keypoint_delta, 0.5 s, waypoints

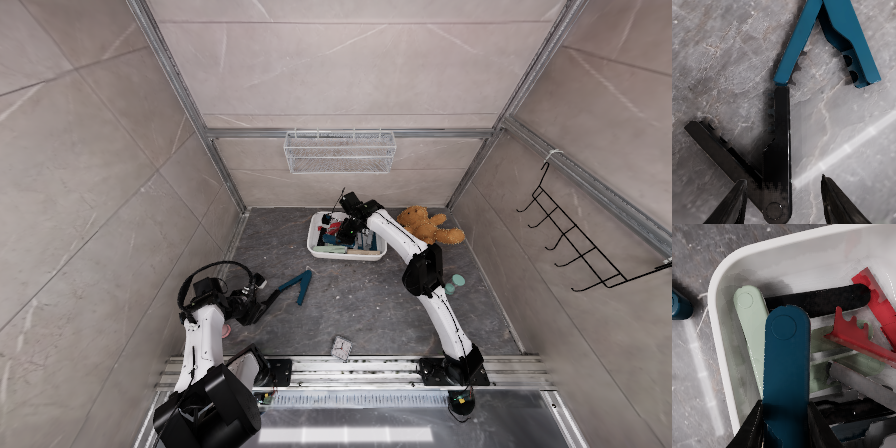R 15 688 494, -42 90 14, 30 -1 95, 29. L -278 719 236, 28 87 41, 84 -1 -55, 50. Camera 801, 0 76 64, 100 0 0

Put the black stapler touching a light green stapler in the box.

R500495503498494520479495465 L500500500504500497497500502
